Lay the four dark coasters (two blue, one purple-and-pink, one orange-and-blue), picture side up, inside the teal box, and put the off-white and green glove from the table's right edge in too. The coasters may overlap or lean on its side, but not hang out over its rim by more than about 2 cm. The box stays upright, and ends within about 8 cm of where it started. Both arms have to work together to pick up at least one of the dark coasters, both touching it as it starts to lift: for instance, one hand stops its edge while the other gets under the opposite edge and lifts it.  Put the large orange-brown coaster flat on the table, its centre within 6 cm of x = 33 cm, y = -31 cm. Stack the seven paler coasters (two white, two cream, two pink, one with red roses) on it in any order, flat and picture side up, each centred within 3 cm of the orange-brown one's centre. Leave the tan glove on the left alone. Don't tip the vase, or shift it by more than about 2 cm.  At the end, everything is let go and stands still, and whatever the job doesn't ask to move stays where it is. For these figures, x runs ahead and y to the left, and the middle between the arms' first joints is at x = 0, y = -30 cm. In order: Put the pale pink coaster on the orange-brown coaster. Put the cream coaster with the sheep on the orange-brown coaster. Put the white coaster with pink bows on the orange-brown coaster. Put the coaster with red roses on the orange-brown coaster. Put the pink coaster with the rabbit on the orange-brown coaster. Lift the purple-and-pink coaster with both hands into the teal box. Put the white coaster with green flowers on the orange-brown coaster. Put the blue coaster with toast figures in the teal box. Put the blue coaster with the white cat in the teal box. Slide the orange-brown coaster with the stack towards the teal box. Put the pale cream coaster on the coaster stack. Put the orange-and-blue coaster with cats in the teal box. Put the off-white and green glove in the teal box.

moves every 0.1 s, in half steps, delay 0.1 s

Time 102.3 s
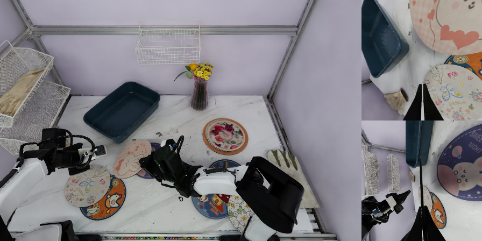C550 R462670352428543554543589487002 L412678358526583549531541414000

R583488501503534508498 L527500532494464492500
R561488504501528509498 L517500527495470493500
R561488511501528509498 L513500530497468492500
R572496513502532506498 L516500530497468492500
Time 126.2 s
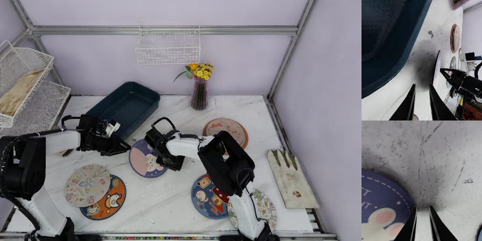C550 R490702363506597523594503465021 L443687376575561524565425489032

R473502507501498512500 L556430503499510432516
R475502506501498512500 L553432499498508433522
R476504504500498510500 L550436502498508438514
R480504502500498510500 L546420510505504438517
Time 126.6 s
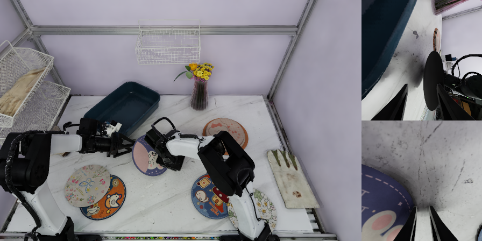C550 R490702363506597523594503465022 L450686374590540519541409499061

R481504501499500508500 L543402516514504439510
R483506500499500508500 L543418502512506448505
R484506501499500508500 L539438493506508457500
R486506500497500507500 L530454487504508468500
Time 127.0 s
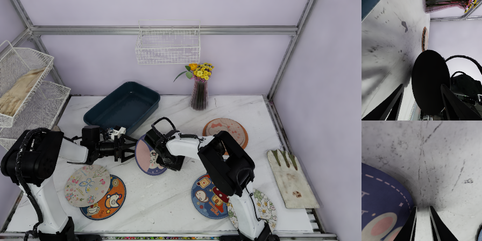C550 R490702363506597523594503465022 L456683373597518519518402505070

R486506500497500507500 L515454494504506478500
R486506500499500508500 L506454501501504484500
R484506499499500508500 L499448506503502491500
R486506500497500507500 L497444507509502491500
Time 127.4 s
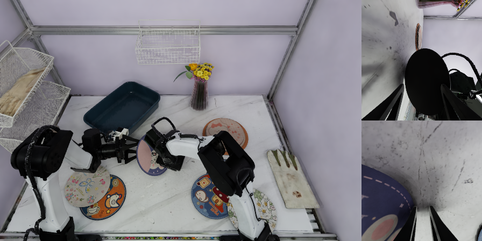C550 R490702363506597523594503465022 L458680372598511518510401508070

R486506500497500507500 L496442508513502494500
R486506500497500507500 L496444508514504495500
R486506500499500508500 L496440508517504496500
R486506500499500508500 L497436509519504496500
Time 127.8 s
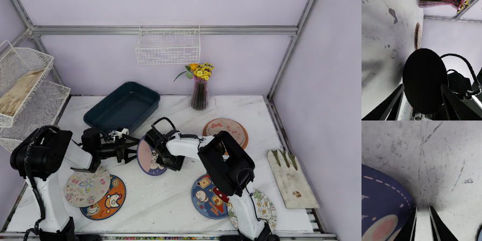C550 R490702363506597523594503465022 L458680371598511517509401511070

R486506500497500507500 L495432513524502496500
R486506500497500507500 L493428515527502496500
R486506500499500508500 L493424517529502497500
R486506500497500507500 L493426517531502495500
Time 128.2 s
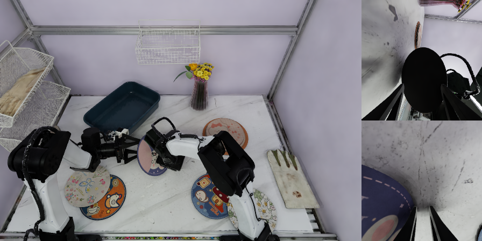C550 R490702363506597523594503465022 L458678371598511516509401514070

R486506500497500507500 L494430519531502495500
R486506500499500508500 L492434520531500495500
R486506500499500508500 L492434520531500495500
R486506500497500507500 L492434520531500495500
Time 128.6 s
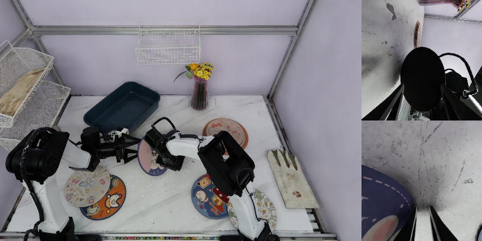C550 R490702363506597523594503465022 L458678371598511516509401514070

R486506500499500508500 L492434520531500495500
R486506500499500508500 L495440518529502497500
R486506500497500507500 L498460511520502498500
R486506500497500507500 L500482503512502499500
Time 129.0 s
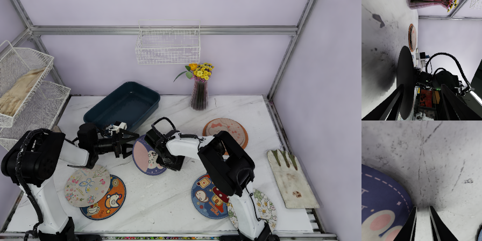C550 R490702363506597523594503465022 L457670373598507517507400502070

R486506500499500508500
R486506500497500507500
R486506500497500507500 L500504500
R486506500499500508500 L500504500
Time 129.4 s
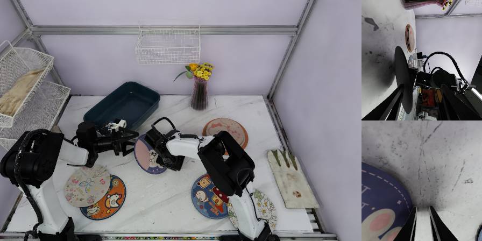C550 R490702363506597523594503465022 L457669373598507517507400499070

R486506500499500508500 L500504500
R486506500497500507500 L500504500
R486506500497500507500 L500504500
R484506499499500508500 L500504500
R486506500499500508500 L500504500
R486506500497500507500 L500504500
R498506497497500507500 L505534494499498513480
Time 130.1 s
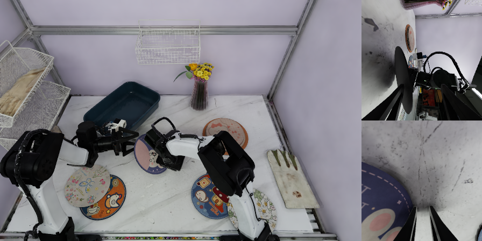C550 R490702363506597523594503465022 L457669373598507517507400499070

R509504496499500508500 L509564489501498526480
R513504494497498507500 L511568488501498529490
R508504494496498505500 L504566492508498536478
R507504493495498503500 L502558499513500540478
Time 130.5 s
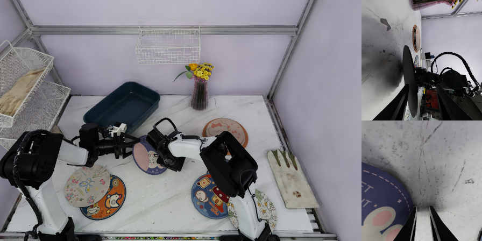C550 R490702363502597524594507465022 L457678372597517518518402499041

R507506493 L496552505517502542468
R507506493 L495548506517502542479
R510490493494498499500 L497538500511504534482
R511474492494498499500 L501524492507504524492
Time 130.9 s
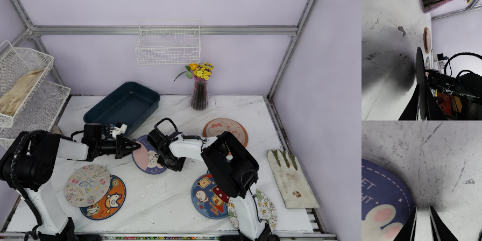C550 R490702363502597525594507465022 L455685374591535522538408490003

R521448488 L507506478495508513500
R527424483 L507496471489508508500
R525424487 L506496477487506506500
R520416493 L503474491495504503499
